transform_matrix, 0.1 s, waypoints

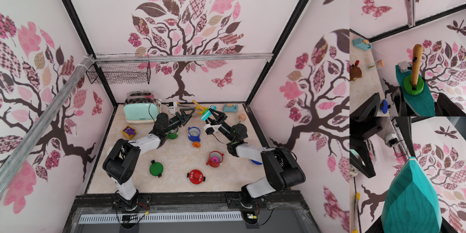R 377 -123 286, 70 67 26, 1 -37 93, 58. L 384 -27 284, 49 -87 10, -33 -8 94, 75. Camera -139 68 879, 65 0 -76, -2 -100 -1
right matrix: -0.717 0.011 0.697 0.377 0.646 -0.366 0.670 -0.123 0.263 0.930 0.255 0.286; gripper: 0.058
left matrix: 0.808 -0.330 0.488 0.384 0.492 -0.078 -0.867 -0.027 0.324 0.941 0.099 0.284; gripper: 0.075

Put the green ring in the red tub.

right matrix: -0.717 0.007 0.697 0.377 0.646 -0.370 0.668 -0.124 0.263 0.929 0.260 0.286; gripper: 0.017
left matrix: 0.834 -0.369 0.410 0.375 0.422 -0.053 -0.905 -0.057 0.356 0.928 0.111 0.285; gripper: 0.076
